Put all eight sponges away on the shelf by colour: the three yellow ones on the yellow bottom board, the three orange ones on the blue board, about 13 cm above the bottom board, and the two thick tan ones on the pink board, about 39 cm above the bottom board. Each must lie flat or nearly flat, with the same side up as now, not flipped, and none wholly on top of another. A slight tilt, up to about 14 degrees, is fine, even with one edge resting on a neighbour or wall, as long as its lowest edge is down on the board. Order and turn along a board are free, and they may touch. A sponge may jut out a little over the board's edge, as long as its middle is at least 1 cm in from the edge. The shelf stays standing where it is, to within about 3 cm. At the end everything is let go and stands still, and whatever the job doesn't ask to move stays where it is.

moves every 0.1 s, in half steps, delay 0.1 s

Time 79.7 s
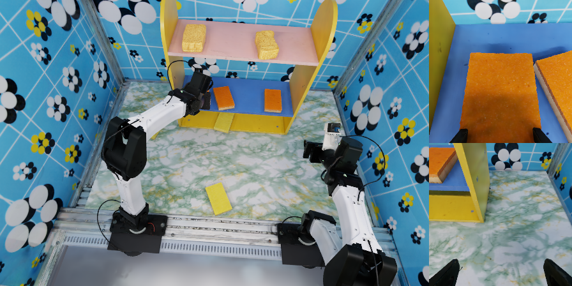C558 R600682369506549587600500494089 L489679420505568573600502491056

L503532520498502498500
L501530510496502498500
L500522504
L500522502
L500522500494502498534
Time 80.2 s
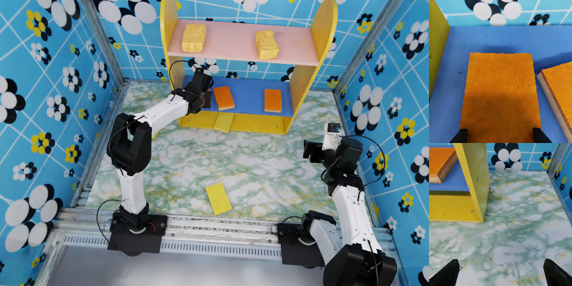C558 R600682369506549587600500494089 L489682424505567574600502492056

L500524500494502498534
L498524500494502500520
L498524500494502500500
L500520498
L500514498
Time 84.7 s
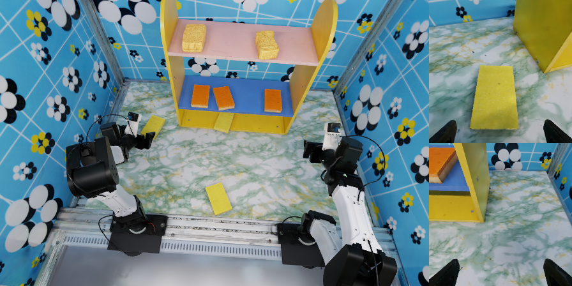C558 R600682369506549587600500494089 L429706398533547582593498464089

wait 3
L493510519506500504500
L487520535510498505500
L489544541508498503500
L497560536506498504500
L504556526504498502500
L504546522504498502500
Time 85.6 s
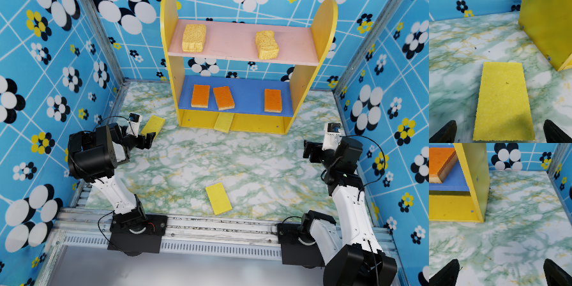C558 R600682369506549587600500494089 L428714402532547582593499464089

L507530518
L507526514502500502500
L507518510
L504514506
L504512504500500502495
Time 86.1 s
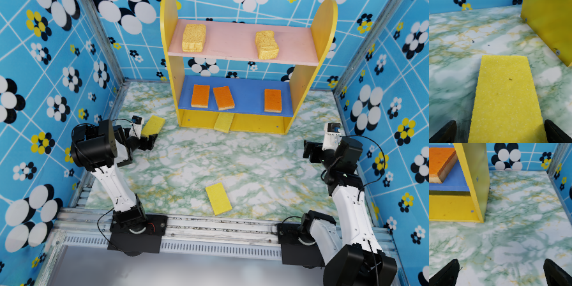C558 R600682369506549587600500494089 L428718405533546583593499464089

L506516500498498500495
L506516500498498500493
L506516500498500500493
L506514498498500500493
L502508498498498500493
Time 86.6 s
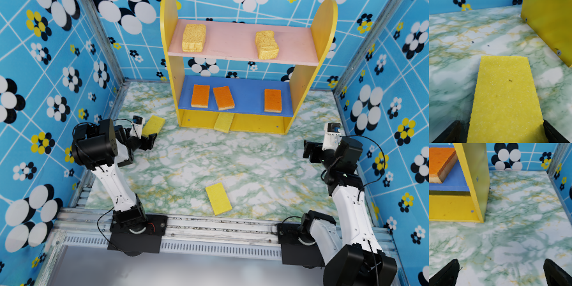C558 R600682369506549587600500494089 L429719405532546583593499464081

L502504498498500500493
L502504496498500500493
L500504496498500500493
L500504496498500500493
L502504496498500500493
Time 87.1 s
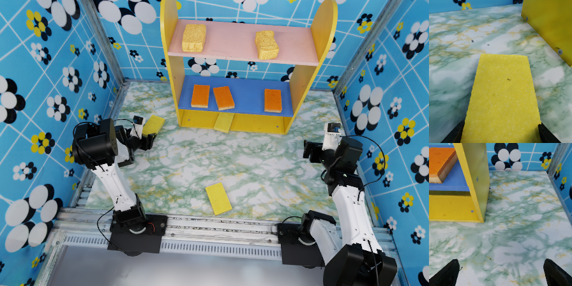C558 R600682369506549587600500494089 L429720405532546583593500464068

L502504496498500500493
L502504496498500500493
L502504496498500500493
L502502496498500500493
L502502498500500500493
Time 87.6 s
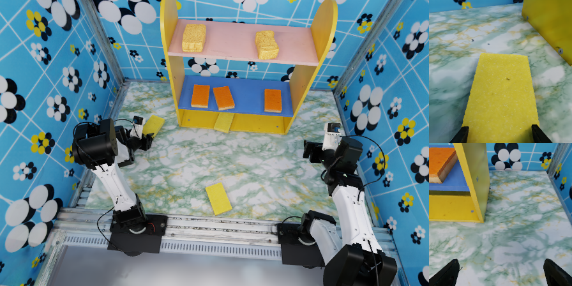C558 R600682369506549587600500494089 L429720405532546583593500464056

L502502498500500500495
L500500500500500500495
L500498502500500500506
hold
L487496485488484499500
L473496466474468498500
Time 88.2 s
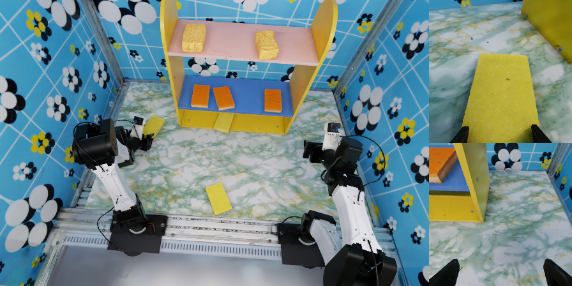C558 R600682369506549587600500494089 L429720405531547583594499465056

L474478442468444500500
L475464428468424504500
L496460420474418506500
L502462422479414508500
L516470421484420507500
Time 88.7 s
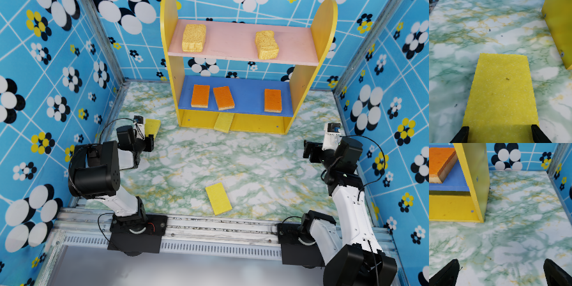C558 R600682369506549587600500494089 L432711395506557582600500493056

L524472420488426507500
L549474424496444504500
L567470433502462504500
L601456462518488497500
L628440493533506491500
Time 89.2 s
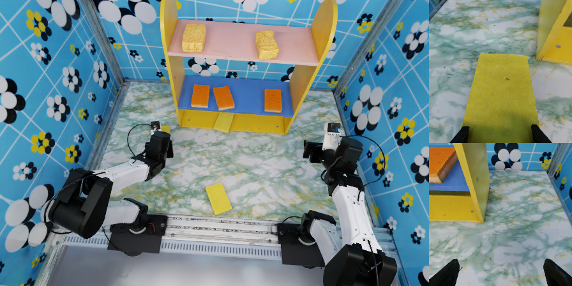C558 R600682369506549587600500494089 L451705381488560579599503513056

L638444522539518489500
L646452545539526491500
L632464572539524491500
L623466593539524489500
L584480600533514491500
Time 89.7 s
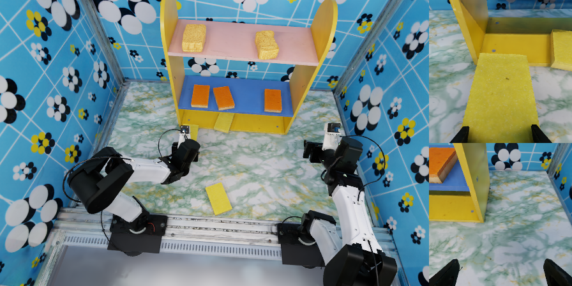C558 R600682369506549587600500494089 L478706383504549587600502494056

L556490600525510492500
L524494582518502493500
L501498568512496495500
L499490542510498495500
L502484528508500495500
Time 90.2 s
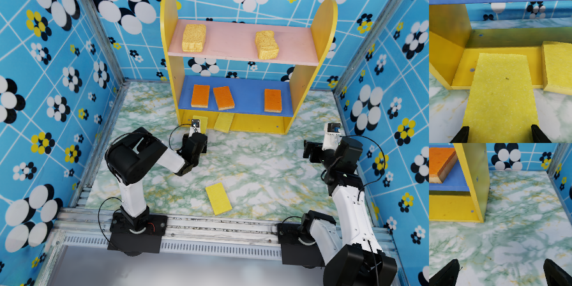C558 R600682369506549587600500494089 L486710397507543590600503491056

L505482520508500495500
L505482518506500496500
L503484516506500498500
L503484516506500498500
L501488514
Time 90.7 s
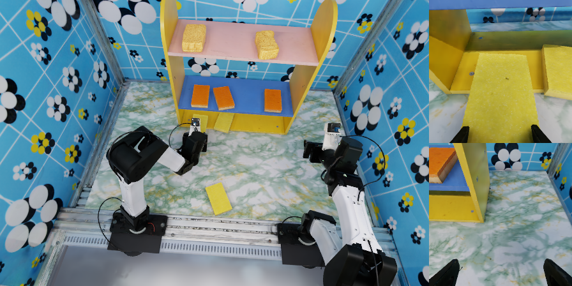C558 R600682369506549587600500494089 L486710398507542591600502491056

L501492508
L500498504
hold
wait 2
L508502521498502500500
L515504543498506498500
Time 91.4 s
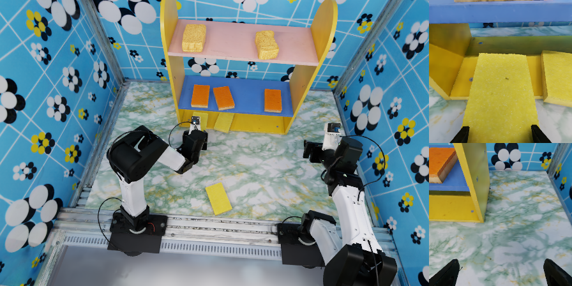C558 R600682369506549587600500494089 L486708400508540591600502491055

L515510565500504498500
L509518570502502498500
L502532550
L498538530500500500500
L497536510498500500500
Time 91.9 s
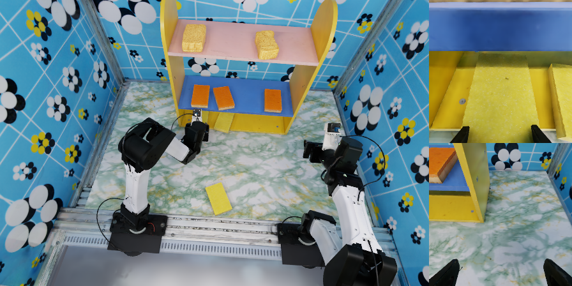C558 R600682369506549587600500494089 L487711412508539592600500491055

L500530502496500500500
L500514500
L500504500
L500502500502500498535
L500502500502498500535
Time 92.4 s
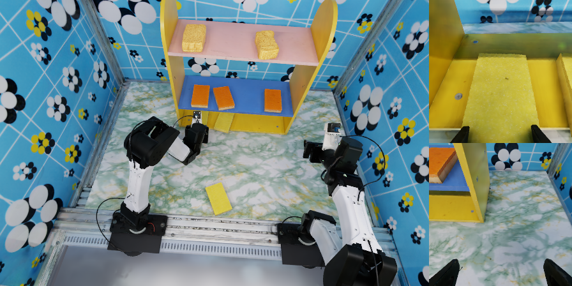C558 R600682369506549587600500494089 L487716413508541591600501491063

L500504500500498500520
L500504498
hold
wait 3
L498502498
hold
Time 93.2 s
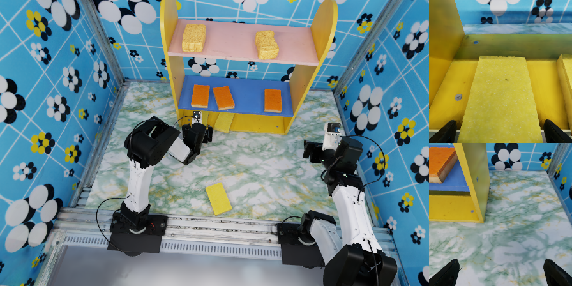C558 R600682369506549587600500494089 L487717413507540591600501491089

hold
hold
hold
hold
hold
hold
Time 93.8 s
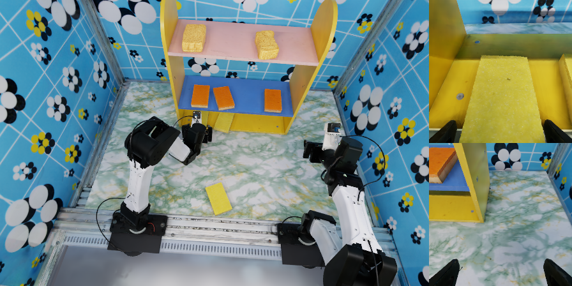C558 R600682369506549587600500494089 L486717413507541591600501492089

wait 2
L507502465492514503500
L517502429482526507500
L533498377471560510500
L555482348465590509500
L559470347466610507500
L559474351468622506500
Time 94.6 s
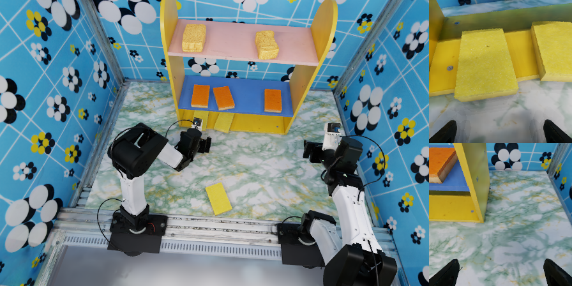C558 R600682369506549587600500494089 L488717399521552583596503474089

L548486360475624510500
L536494361479624512500
L530496359485624509500
L530488361490624505500
L530476369498622498500
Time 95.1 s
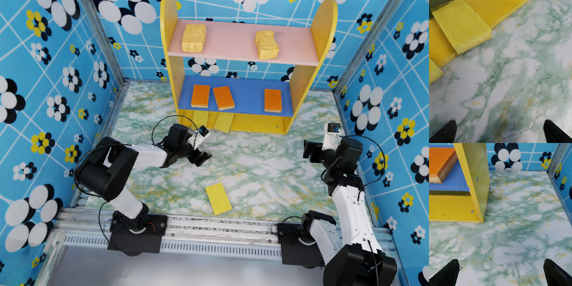C558 R600682369506549587600500494089 L494711378562564545560499420089

L529468372501620492500
L522468370503616488500
L518474368501614484500
L514480367495610482500
L512480365492606479500
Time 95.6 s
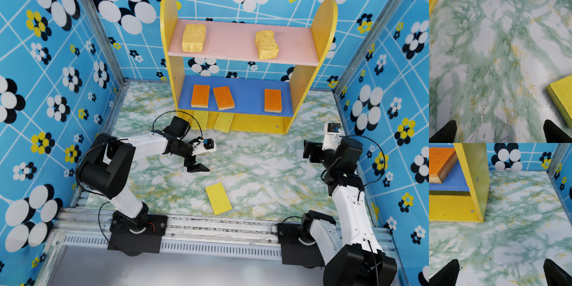C558 R600682369506549587600500494089 L499707361575566499496502400089

L512476367488602477500
L512472369484598475500
L513474385478582480500
L513476401477568484500
L512478423477548488500
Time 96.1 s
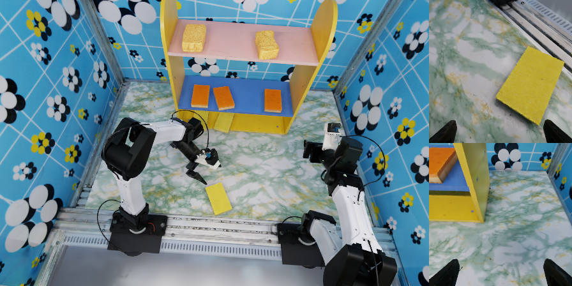C558 R600682369506549587600500494089 L504708344562561451436503423089

L512478441477532492500
L507478457479516494500
L501476466481508493500
L500476472481502493500
L500476474484500495500
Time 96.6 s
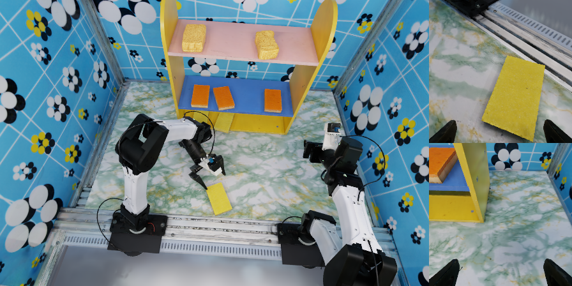C558 R600682369506549587600500494089 L505708338553559439423502436089

L502478476484500495500
L502478476484500495500
L503480480484500495500
L501484484488498497500
L501490492492498499500
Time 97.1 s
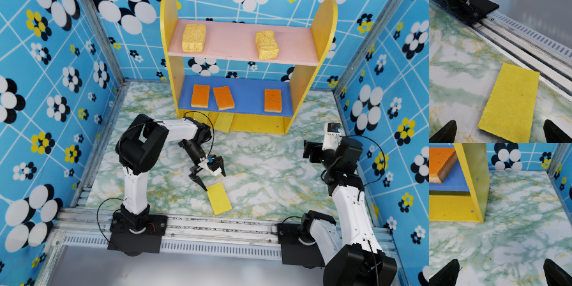C558 R600682369506549587600500494089 L505706336553555435423500436089

L500496496
hold
hold
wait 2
L502526498506502500500
L504550496508502499500
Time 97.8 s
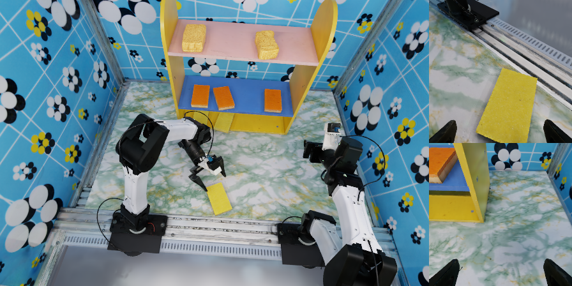C558 R600682369506549587600500494089 L506705335554552434423499436089

L504568496508502499500
L502576502506502500500
L503566508
L501554508504500500500
L498540504
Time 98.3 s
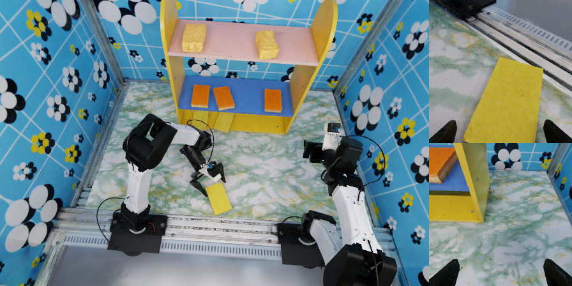C558 R600682369506549587600500494089 L506715333553552433422499437089

L496532502504500502500
L496522502
L498516504
L498514504
L496514504
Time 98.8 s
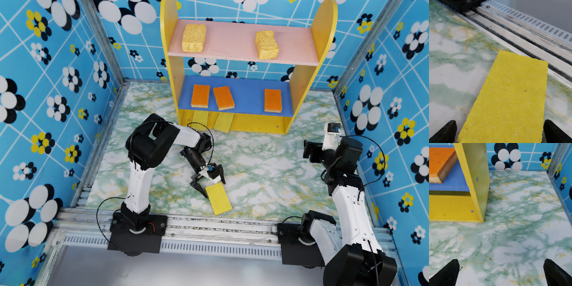C558 R600682369506549587600500494089 L506719333554552434422500437089

L496514502502500504495
L496514502502500504495
L496512502502500502493
L496510502502500504493
L496508500500500504493
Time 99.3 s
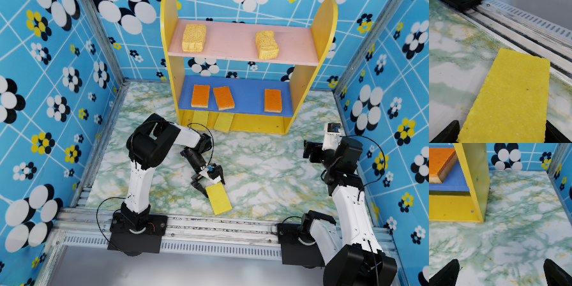C558 R600682369506549587600500494089 L506720333554553434422500437082

L496504502500500502493
L498502500500500502493
L498502500500500502493
L498502500500500502493
L498502500500500502493
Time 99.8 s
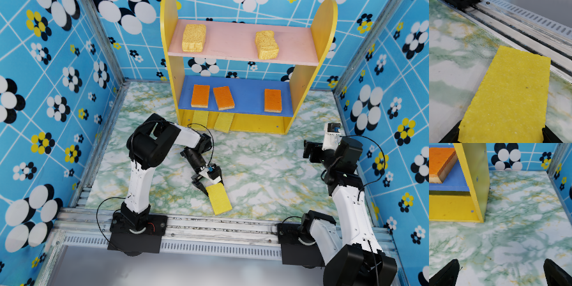C558 R600682369506549587600500494089 L506720334553553434422500437070

L498502500500500502493
L498502498500500502493
L498502500500500502493
L498502500500500502495
L505480512501490508495
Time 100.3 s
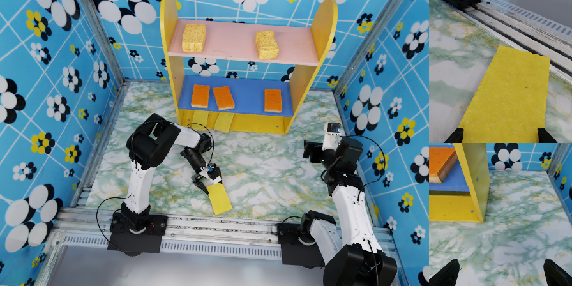C558 R600682369506549587600500494089 L506720334553553434422500437064

L512458521501478514506
L525444546507458520500
L541434569513442519500
L555434588517426515500
L562442600517416513500
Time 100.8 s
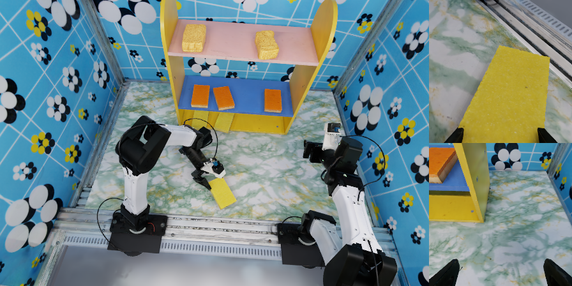C558 R600682369506549587600500494089 L508715339558562447437493423064

L564450602517408509500
L566452609516404505500
L567448615516398499500
L567444623516394493500
L564440628517390485500
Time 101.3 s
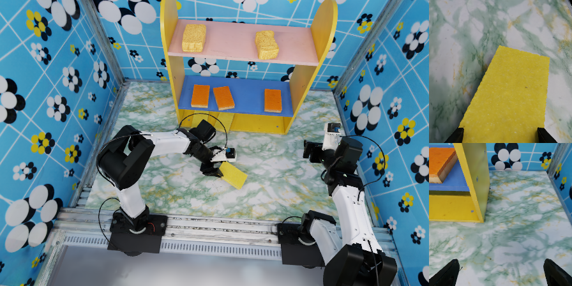C558 R600682369506549587600500494089 L514712352565574482481493402064

L562436630518388479500
L556432628522386470500
L552430627524384466500
L545438621527386462500
L539444615531386460500
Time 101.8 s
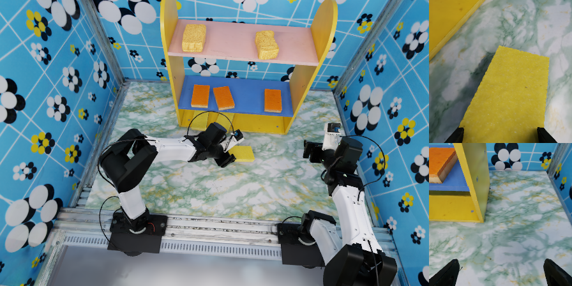C558 R600682369506549587600500494089 L522709370560574531545500411063

L534440612539390459500
L534428608547392456500
L529432598551398462500
L526442586552404468500
L531452568546422475500
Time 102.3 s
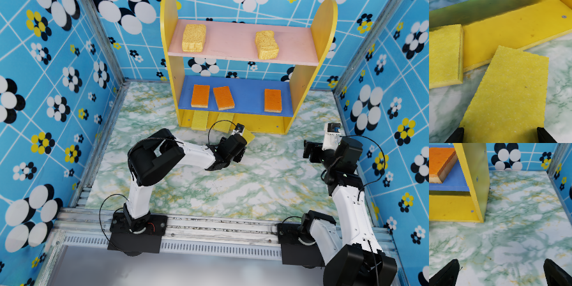C558 R600682369506549587600500494089 L528712386529560575591507459063

L536460553541440479500
L537460541533460482500
L538464531525474484500
L528462522517484487500
L519462515513492487500
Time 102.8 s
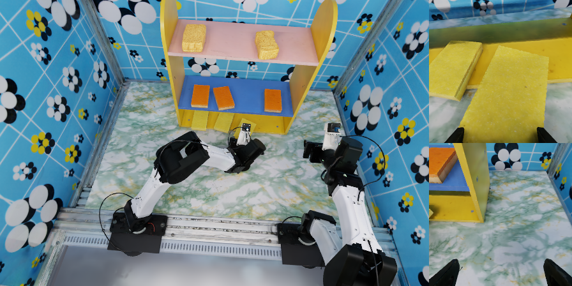C558 R600682369506549587600500494089 L534713393507545589599507488063

L515462509511494489500
L515464507511496489500
L517466507509498489500
L517466507509498489500
L519468507509500489500
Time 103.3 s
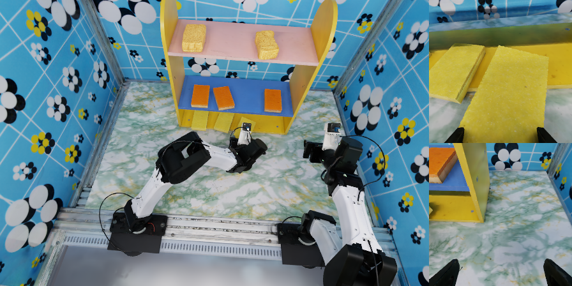C558 R600682369506549587600500494089 L534712394505543590599507491063

L515472507507500491500
L508482503506500494500
L504490502
L502494502
hold
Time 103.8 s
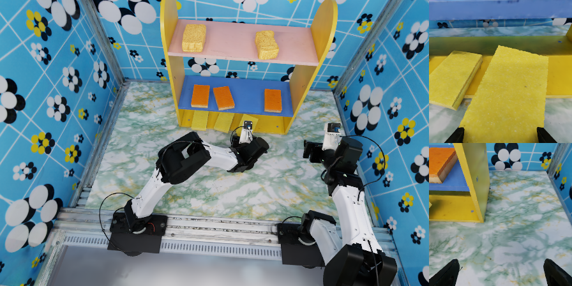C558 R600682369506549587600500494089 L536709395506539592600502492063

hold
hold
L509502519498506500500
L517504541496510500500
L521512565496508498500
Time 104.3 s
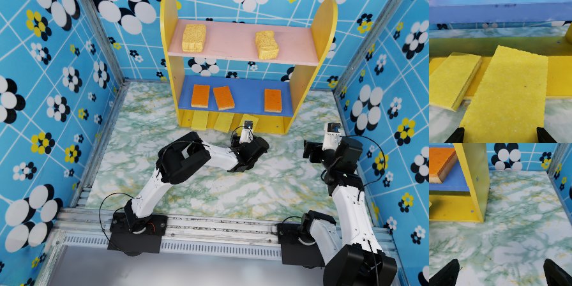C558 R600682369506549587600500494089 L537707395507539592600502491063

L514530581496506498500
L501552566496502500500
L493564543494500502500
L495560518494502504500
L499548508494502502500
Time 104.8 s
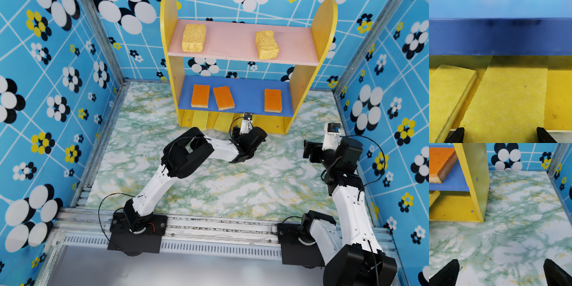C558 R600682369506549587600500494089 L538711407506538592600501492063

L500532504496504500500
L504524504
L504520504496504498527
L502524502494504500527
L502524502494504500516
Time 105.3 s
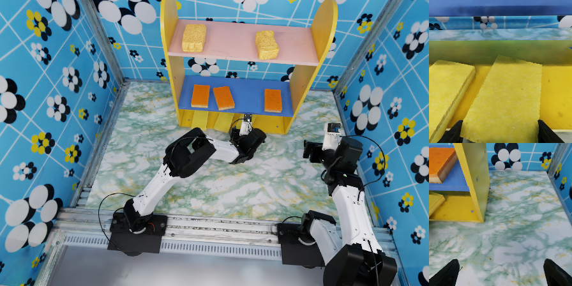C558 R600682369506549587600500494089 L538713408506538592600502492081

L502526500494504500500
L502522500
L500514500
L498506502
L496500502
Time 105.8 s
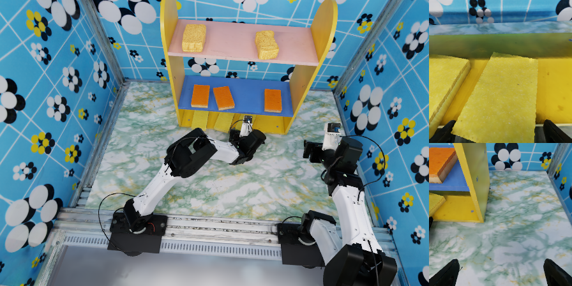C558 R600682369506549587600500494089 L539716407508540591599502490089

L496500502
L496500502
hold
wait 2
L486494473500496502500
L474486448498490502500
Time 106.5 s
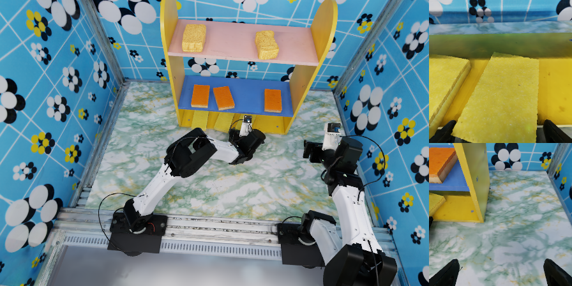C558 R600682369506549587600500494089 L539717408508541591599502490089

L467470406498490504500
L471438376502492502500
L489418373506498500500
L496416386506500498500
L496432420506500496500
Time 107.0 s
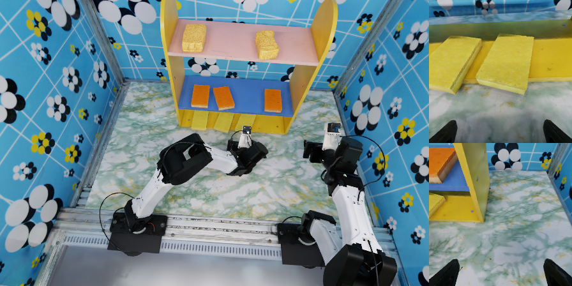C558 R600682369506549587600500494089 L535714391506544590599504491089

L492448440506500498500
L488466467
L485476483504496502500
L485478489
L487478491
